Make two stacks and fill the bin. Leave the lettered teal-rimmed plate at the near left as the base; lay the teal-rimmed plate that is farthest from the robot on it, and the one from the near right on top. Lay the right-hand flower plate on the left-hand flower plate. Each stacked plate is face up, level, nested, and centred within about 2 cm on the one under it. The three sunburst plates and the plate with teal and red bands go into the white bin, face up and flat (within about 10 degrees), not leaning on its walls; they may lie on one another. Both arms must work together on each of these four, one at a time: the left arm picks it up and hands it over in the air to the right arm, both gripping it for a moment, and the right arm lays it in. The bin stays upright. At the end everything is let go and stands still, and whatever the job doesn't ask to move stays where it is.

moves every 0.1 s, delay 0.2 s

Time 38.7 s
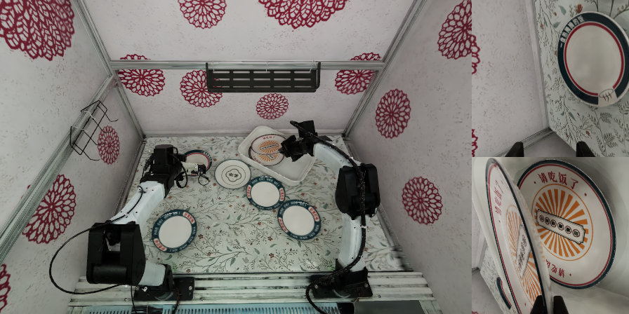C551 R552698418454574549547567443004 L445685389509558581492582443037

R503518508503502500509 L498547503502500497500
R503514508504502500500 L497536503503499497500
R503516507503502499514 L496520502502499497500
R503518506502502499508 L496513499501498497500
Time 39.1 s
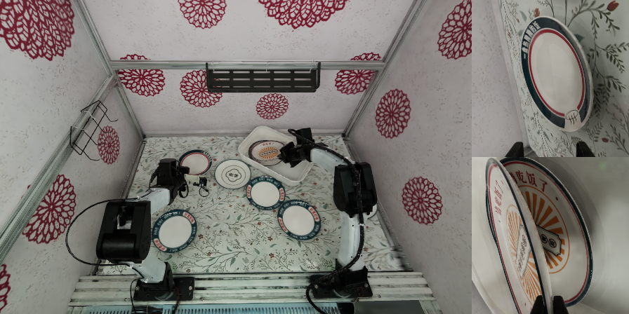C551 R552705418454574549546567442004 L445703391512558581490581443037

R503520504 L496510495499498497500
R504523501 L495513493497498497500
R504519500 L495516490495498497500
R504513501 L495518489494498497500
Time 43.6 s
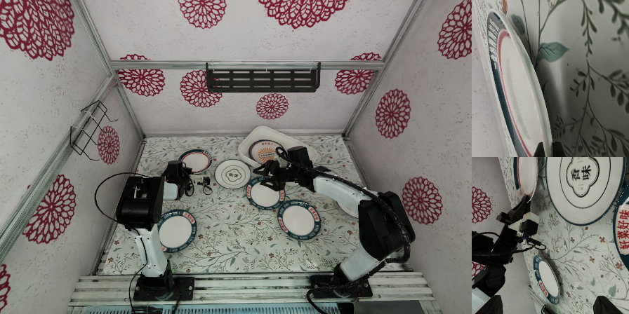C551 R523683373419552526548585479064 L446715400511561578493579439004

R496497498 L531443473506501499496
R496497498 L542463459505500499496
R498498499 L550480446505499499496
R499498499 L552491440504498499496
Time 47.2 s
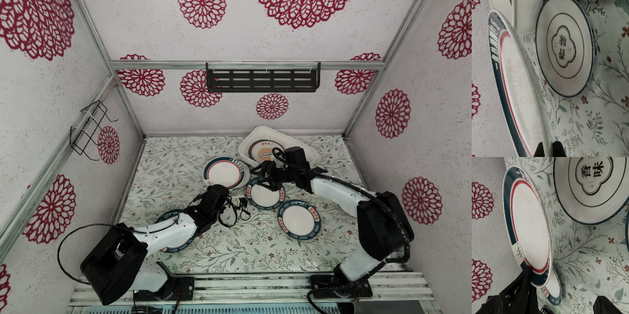C551 R516684373418551526548586484064 L485694365511550586493586450004

R472519519499503503500
R483516516500504503500
R493512512500504502483
R497512509499503501483
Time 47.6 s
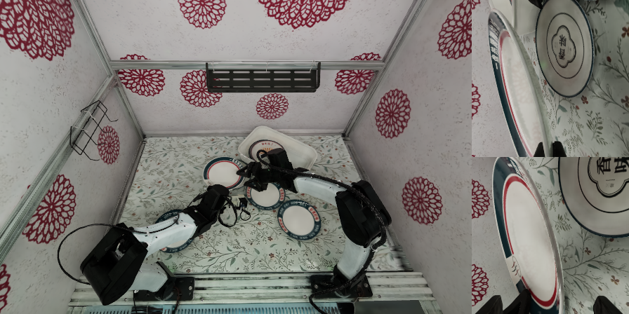C551 R506690376417550525548586484064 L485694365511550586493586450004

R498514506498502501466
R499515504497502500476
R499516503496501500464
R499515502496501500476
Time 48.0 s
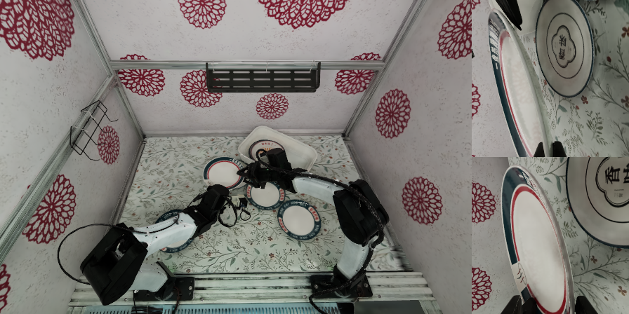C551 R505689378417549528546587485024 L485693365511550586493587451004

R498512501497500501491 L501503498
R497509501497500501500 L502504498498503501496
R498509501497500501500 L502503498498503501496
R498507501 L503502499
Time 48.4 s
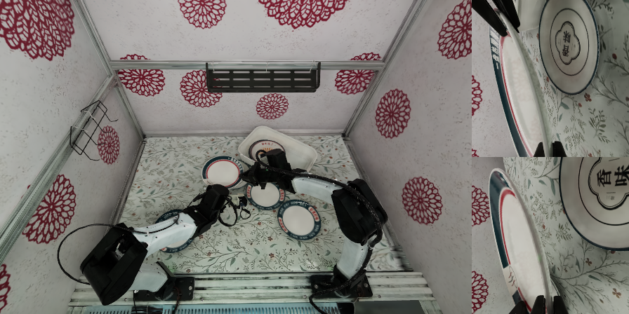C551 R505691378418550527547587484004 L484693365509549586494587451004

R500505501 L504501499
R501503502 L505499500
R502502502 L505499500500503499496
R501502502 L505499500
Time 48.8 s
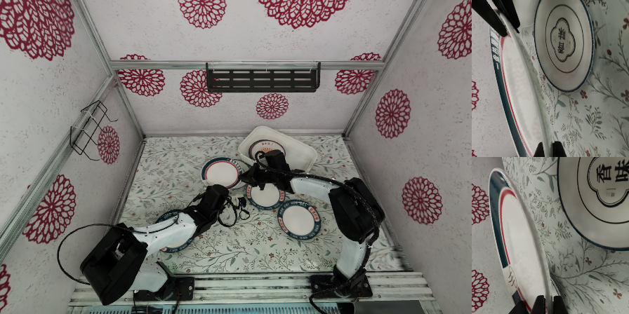C551 R504692378417550526546587483004 L483694365508551586493586450004

R501501501 L505498500
L505498500
L505498500
L505498500
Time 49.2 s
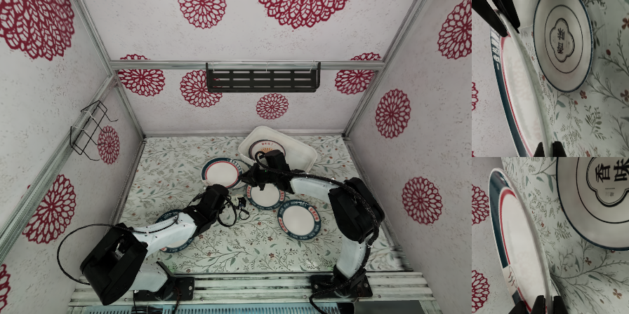C551 R504693378417550526546587482004 L483694365509551586492586449004

L505498500
L505498500
L505498500
L505498500501502498522
L505498500501501498522
L501497497501500499529
R499495499 L486499496500493502513
R499493499502498501497 L478494487499491504507
R499493499502498501497 L475490477499490504500
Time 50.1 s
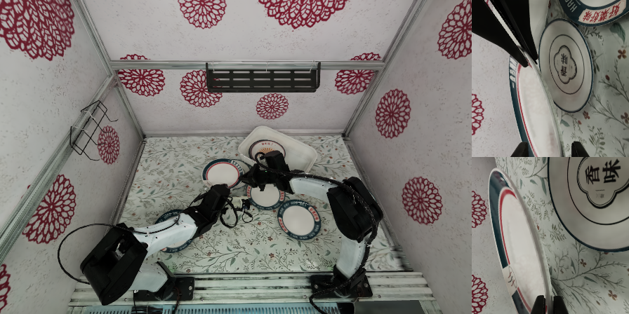C551 R505695378418551527547586479004 L490692364520549585492587451037

R504489503502500501497 L473487477498489505500
R508485507502501500497 L470490482497487506500
R524482521501507497497 L462489494495486508500
R539478535500512495497 L458481503496485508500
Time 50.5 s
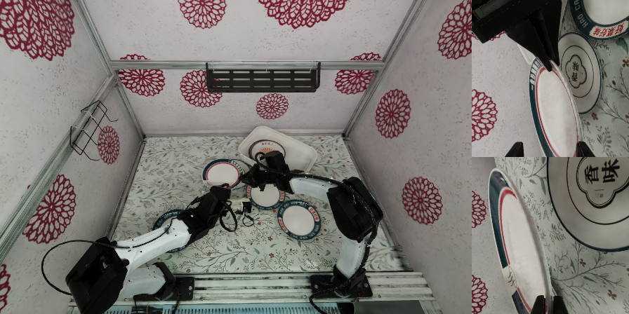C551 R505695378419552526548585478004 L492683357525546585493589454037

R554477549500517493497 L442480514497485507500
R563481555499520490497 L426488522497485507500
R567488555497521489497 L410504527495486508500
R568497554494521488497 L409511527494489508500
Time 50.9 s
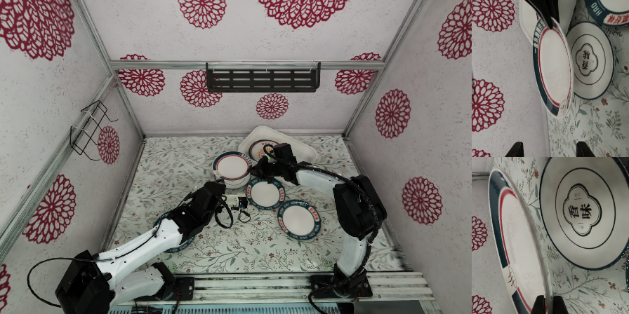C551 R520690392427557538548582469004 L481674360520545587496589455037

R566508551491520488497 L411515526493493507500
R565514547488520488497 L415516525494495506500
R555514536488517489497 L424514524494497504500
R545510528490514491497 L432510524495498503500
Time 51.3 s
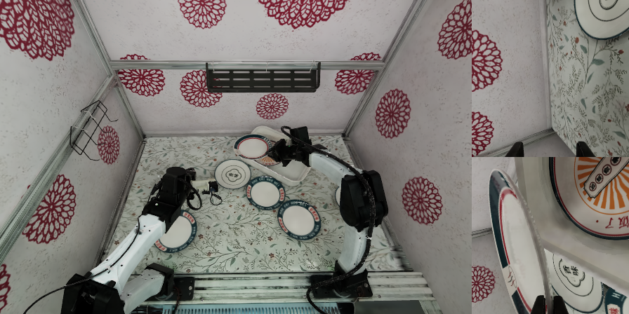C551 R540687411443565550546576455004 L452674370508547588498588453037

R529509515493509494497 L448504519497498502500
R518509507494506496497 L459503514498498502500
R508518501496503497497 L474506506497497501500
R504526501497502498497 L481508501496496501500
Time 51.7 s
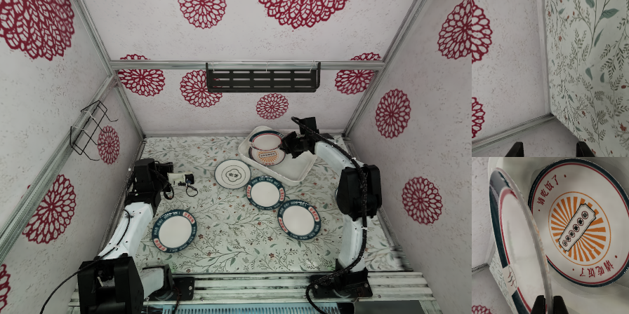C551 R552689419453571552545570445004 L435675378509548587497588452037

R502531501 L483509498495494501500
R502537501 L483509498495492500500
R502535503 L481510498494491500500
R501529504 L481510497494491500500
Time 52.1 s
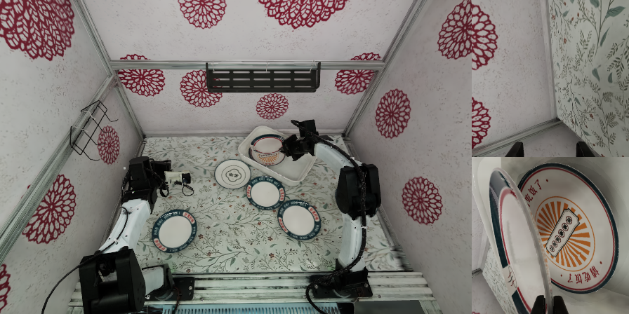C551 R553696418455574550546568442004 L435674379512547588494588454037

R501522506502501500514 L483510497494491500500
R501519506 L488510496495493500500
R501521505502501500507 L492509497496494500500
R501527501 L495506498497496500500
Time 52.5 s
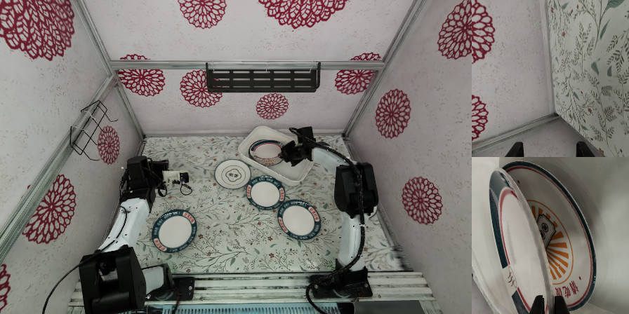C551 R553702419455573551546568443016 L432675378508549587496587451037

R501529500 L497504499
R502526499 L499502499
R501519500
R501515499
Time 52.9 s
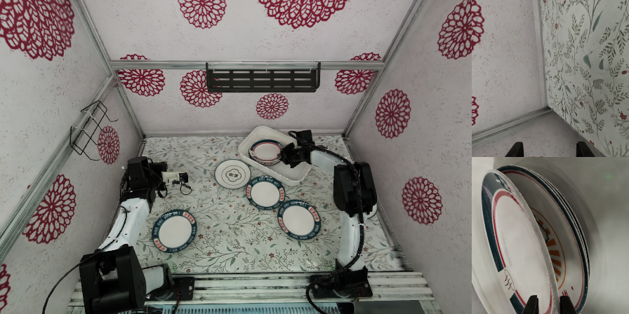C551 R553707419455572552545569444013 L430677378505551586498586449037

R501513499
R502513498
R502514497497501499500
R502514497497501499500
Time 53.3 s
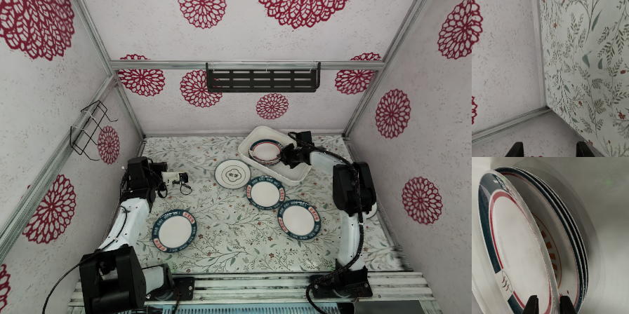C551 R553708420454572553545570444013 L430677378505551586498586449037

R502513497497501499500
R501509498
R501504499
hold
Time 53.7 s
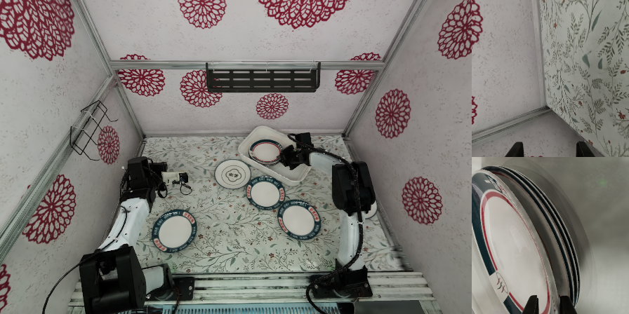C551 R553711419455573551545568443013 L430677378505551586498586449037

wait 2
R502497497
R504494494
R510487487
R515479481
R515474478500499498500
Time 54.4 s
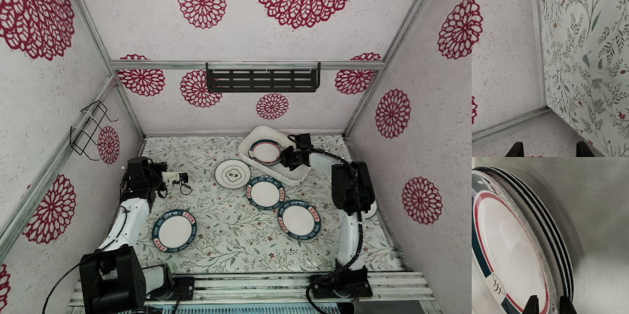C551 R553711419455573552545568443013 L430677378505551586498586449037

R514467483503498497500
R516457481510494491500
R520454473515492484500
R529459463519489474509
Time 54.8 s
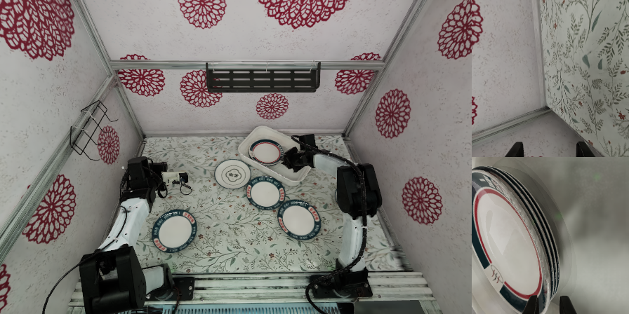C551 R557706413456573552547568443013 L430677378505551586498586449037

R536462461524487467509
R541472461525485460517
R543480462524485455512
R544484463522485451511
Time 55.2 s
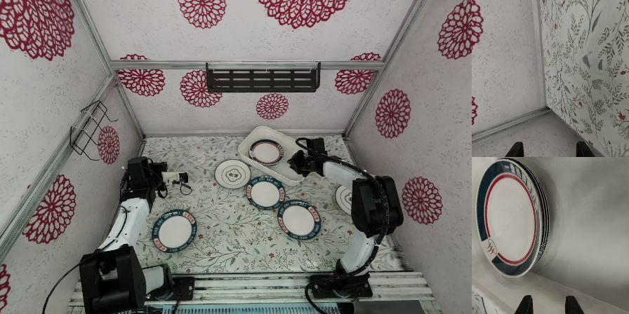C551 R565698399468573560569561462027 L430677378505551586498586449037

R544485464519485449505
R544483464515485447500
R543483463511486446500
R542485461506486445500
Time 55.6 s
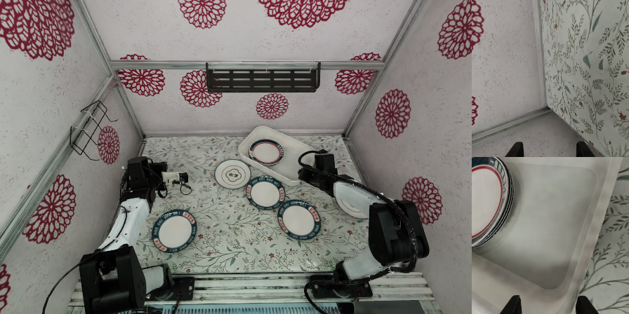C551 R578697385491572569594529482037 L430677378505551586498586449037

R542487459501487444500
R543489457495488444500
R544492454489489444500
R545495450482490444500
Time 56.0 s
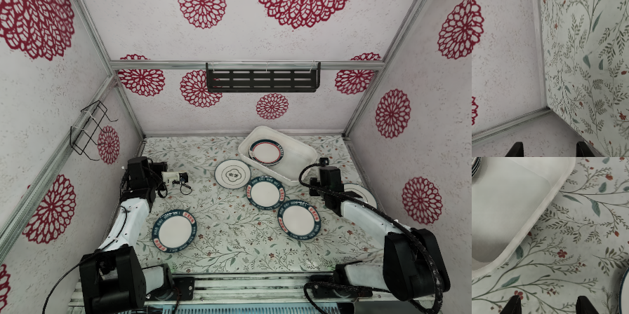C551 R589694373516566573598479497037 L430677378505551586498586449037

R546498448477491445500
R544501448472492448500
R542503447469493451500
R536511454471495459500
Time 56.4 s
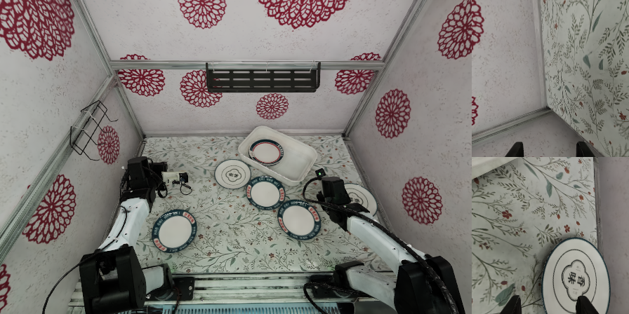C551 R600692361541561567575435513037 L430677378505551586498586449037

R531518461474496466500
R523525473481498477500
R517526484487498485500
R511519493494499491500
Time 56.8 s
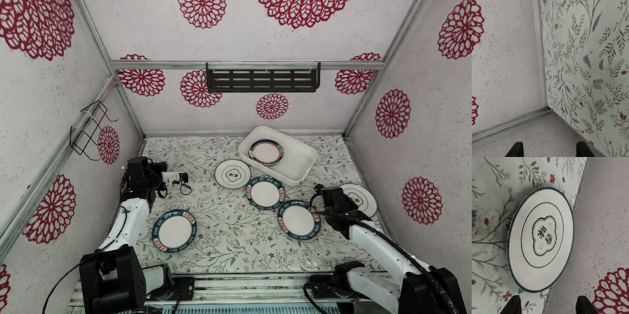C551 R609697350559559555549420534037 L430677378505551586498586449037

R507511499498500495500
R505501501501501497500
R505497501502501497500
R505497499
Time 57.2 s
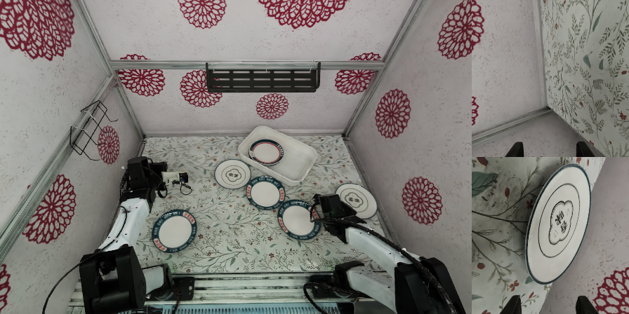C551 R610703349561559553543419540037 L430677378505551586498586449037

R505499497
R505499496
R505499496
R504499496
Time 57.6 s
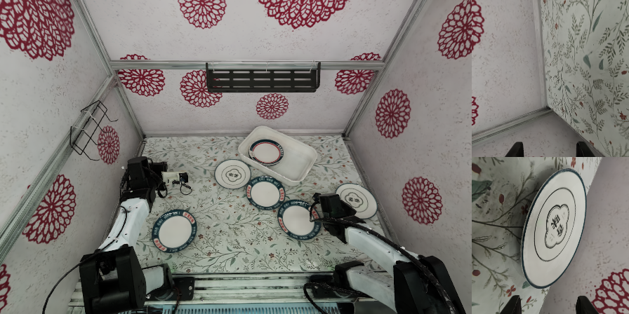C551 R610703349561558554543418539037 L430677378505551586498586449037

R503499497
R502499498
R501499498
hold
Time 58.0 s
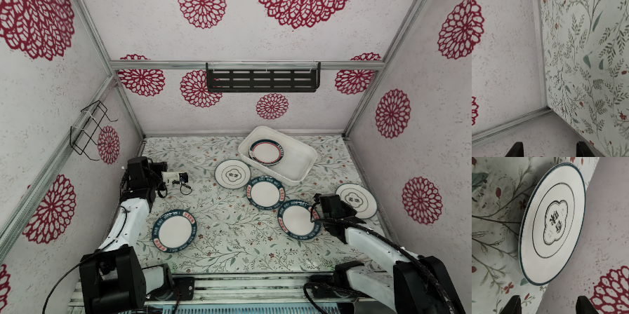C551 R611703349563557553542418539037 L430677378505551586498586449037

hold
hold
hold
hold
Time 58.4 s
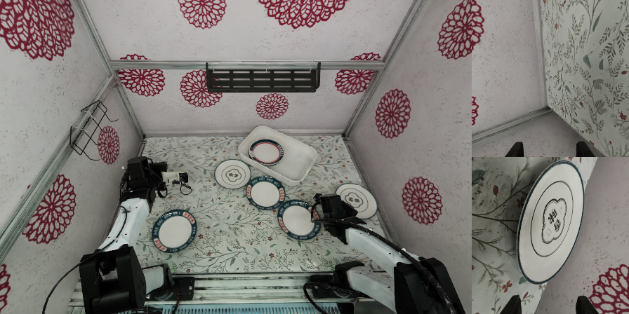C551 R611703348563557553542418539037 L430677378505551586498586449037

hold
hold
R501508503
R503516506
R506530511
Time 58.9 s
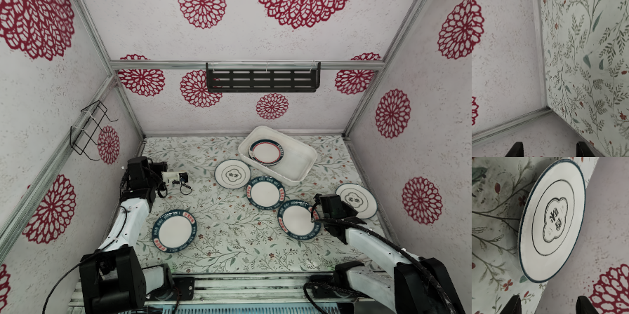C551 R611703348563557553542418539037 L430677378505551586498586449037

R508537517501499501500
R505528520503498502500
R501515523507497503500
R502501527509497504500
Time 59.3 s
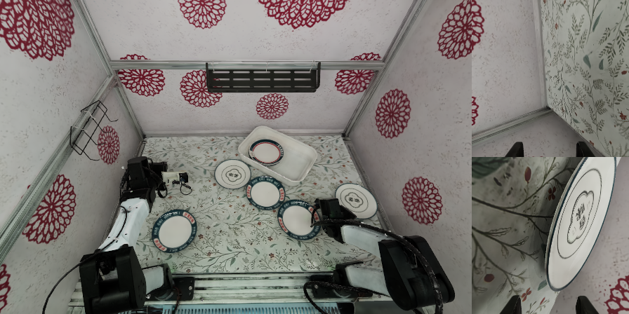C551 R615716347566560546541421545037 L430677378505551586498586449037

R506499526508497503500
R510500524505497503500
R511500526504496502500
R506500523503496502500
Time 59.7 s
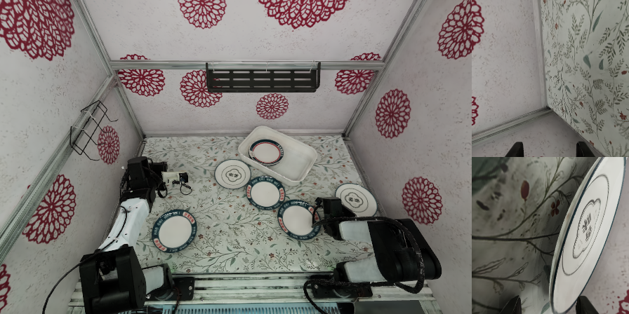C551 R618717352565558549542419540037 L430677378505551586498586449037

R501500519502495502500
R497500514501495502495
R496500511501496503495
R496500511502497502475
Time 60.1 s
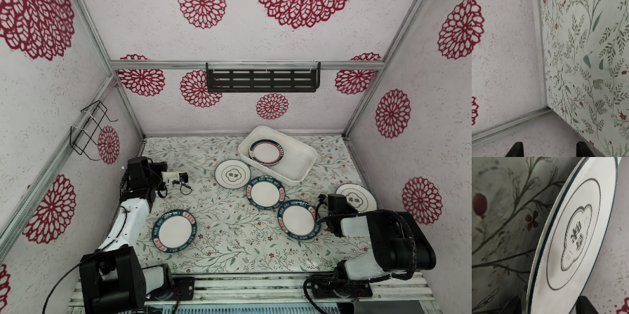C551 R621717355565557550542418540036 L430677378505551586498586449037

R497500511502497502478
R497499510502498502477
R498496510503498502488
R492479510503497501500
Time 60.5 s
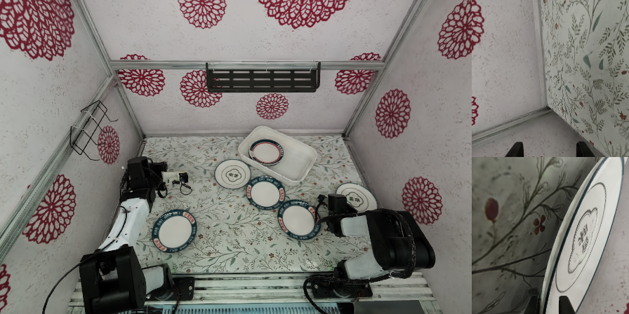C551 R620718356563559550542419542005 L430677378505551586498586449037

R487466508502496501500
R467446510502490500500
R449435511501485500496
R432440510499481500497
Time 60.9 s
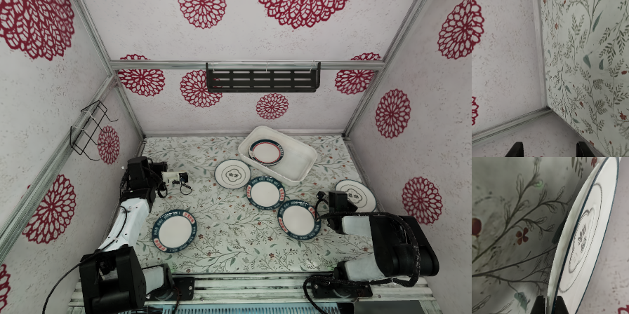C551 R617709360560558556541419541004 L430677378505551586498586449037

R428451505496480499497
R427473502494480497497
R429485502494481496497
R429493506497481496497
